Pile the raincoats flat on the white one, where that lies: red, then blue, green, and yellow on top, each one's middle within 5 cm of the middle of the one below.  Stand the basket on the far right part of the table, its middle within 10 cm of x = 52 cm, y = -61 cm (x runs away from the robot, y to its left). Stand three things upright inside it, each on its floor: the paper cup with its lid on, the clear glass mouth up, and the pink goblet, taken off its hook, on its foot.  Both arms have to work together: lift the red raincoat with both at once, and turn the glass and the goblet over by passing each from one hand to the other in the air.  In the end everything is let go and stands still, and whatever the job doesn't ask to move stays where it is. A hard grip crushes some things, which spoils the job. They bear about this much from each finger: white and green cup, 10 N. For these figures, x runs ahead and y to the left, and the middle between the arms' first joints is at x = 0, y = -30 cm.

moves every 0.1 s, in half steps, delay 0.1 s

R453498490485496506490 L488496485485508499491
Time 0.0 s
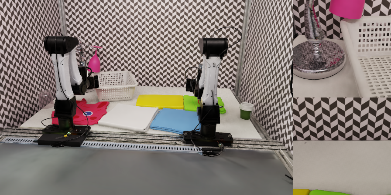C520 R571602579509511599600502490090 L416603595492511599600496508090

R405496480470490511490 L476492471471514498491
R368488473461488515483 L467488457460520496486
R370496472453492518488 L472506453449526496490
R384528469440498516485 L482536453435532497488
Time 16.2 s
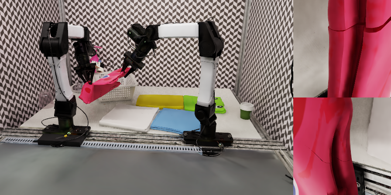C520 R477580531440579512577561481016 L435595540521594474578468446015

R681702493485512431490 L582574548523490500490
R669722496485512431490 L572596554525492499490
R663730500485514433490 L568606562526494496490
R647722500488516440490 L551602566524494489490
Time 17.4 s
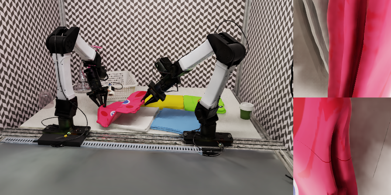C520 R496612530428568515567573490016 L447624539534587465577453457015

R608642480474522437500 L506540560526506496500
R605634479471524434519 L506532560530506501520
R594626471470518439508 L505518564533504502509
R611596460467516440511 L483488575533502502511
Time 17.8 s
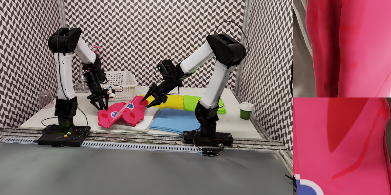C520 R498614532430568520568573489036 L448627538536586463575450457035

R629568451467516442507 L465462582534498504507
R669550443469516446500 L445442587540488510512
R695546433466512451500 L433434588545478517509
R721576418459508454492 L420440577548468525514
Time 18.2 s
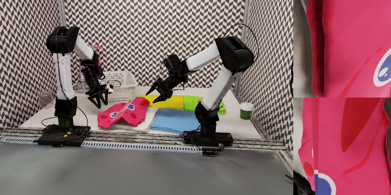C520 R510603535430565531565575491042 L445619542540586469576450458049

R726604397449500455492 L412448578549458533510
R712616377442492464491 L405454581548450537514
R685610357438482478495 L402456584550446541509
R651588351440476493500 L394462587550442543511
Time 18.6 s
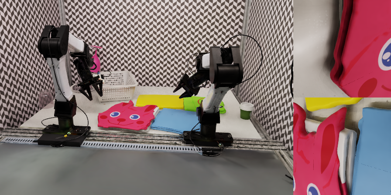C520 R545606538445571545573566484031 L436610544537592487587461470067

R618568348441470507500 L389466591553440544507
R586548350445468519500 L382472596553438544508
R554530355449466528500 L376480596553438544500
R495518367451464534500 L370488596551436545506
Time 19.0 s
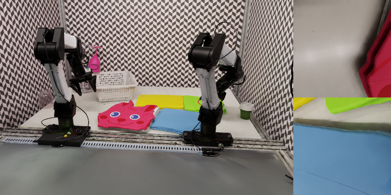C520 R575613533454577545578559479031 L425606547527596506596474490077

R446514379448466537500 L363490597552436547500
R419514387445472542500 L360486600554436548506
R418514392442480544500 L357480601557436549500
R422512397442486544500 L354474600558434551506
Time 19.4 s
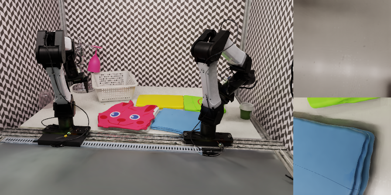C520 R577613531454578543583555489031 L413609550513597519598484513083

R425512398440488544500 L352468601558434551500
R425510402442492545500 L351462599558434551505
R427504410445494542500 L350456595558436551500
R432494421455496539500 L353450592558438551500
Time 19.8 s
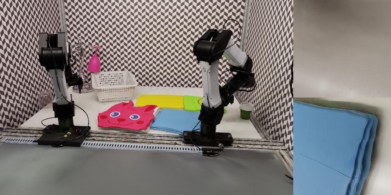C520 R575616526448579533581558487031 L401611555496595530593493535089

R438484434461498534500 L354444588555438550500
R443480447469500531500 L356440582555438550500
R447478456475500529500 L357436580553438550500
R454478464478502527500 L357438574551438549500
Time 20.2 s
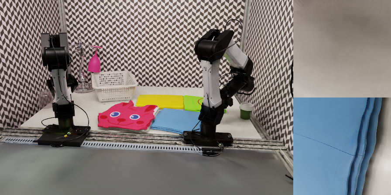C520 R573617522445580525579560483031 L391611559481591537586497551089

R461478470483502523500 L358436571551438549500
R467480476486502518500 L376434562545450545500
R474482482489502515500 L398434553541460540500
R478486487492500512500 L415432547535470536500
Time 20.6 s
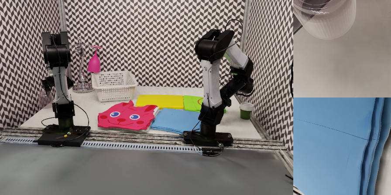C520 R570616519439577521574564479031 L382611563467585540576499565089

R484490491495500508500 L422436542532472535500
R492494497 L425438539530474534500
R497496499 L427440538529476532500
L432442536528478530500
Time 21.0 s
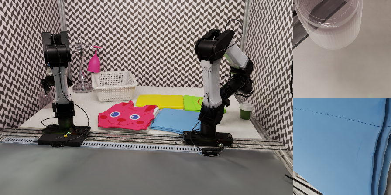C520 R568615518436575519572566477031 L379610564463583541573500568089

L443446535525482527500
R501500504 L455450534524486523500
R501500504 L465456531520490520500
R501500504 L474462527516494515500
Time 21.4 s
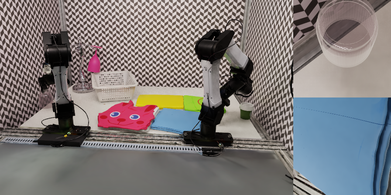C520 R568614517436575518571566477031 L375608565455579542569501572089

R503500503 L481470522514496510500
R501500504 L489478517511500507500
R501500504 L495490510505500502500
R501500504 L501498504
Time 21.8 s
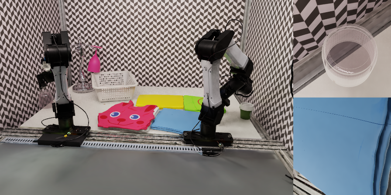C520 R568614518436575518571566477031 L372604568449573546567500574089

R503500503
hold
L504502500
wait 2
L502502499
L501504497
L504504499
L504504499
R496530501 L503502497
R494560502 L501502497
R489576500
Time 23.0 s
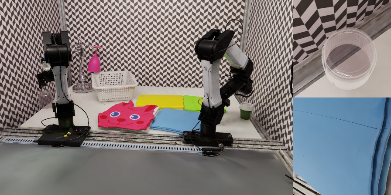C520 R568617518437575520571566478031 L372604568449573545567501574089

R490582502
R496582506
R495566508
R490550508
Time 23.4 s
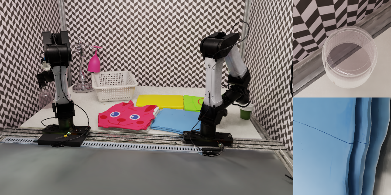C520 R566629517435574518570567476031 L372604568450574545567501574089

R483528511
R476516509
R479518506
R486522503
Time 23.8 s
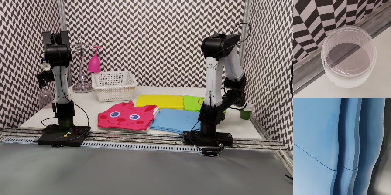C520 R564633519437576518573565478031 L372604568450574545567500574089

R487518499
R489514498
R490508497499500503470
R492506495499500503470
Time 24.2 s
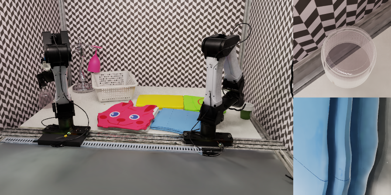C520 R564634520438575520572566478021 L372604568450574545567500574089

R491506493499500503480
R491508493496500501480
R491506493496500501481
R493486492
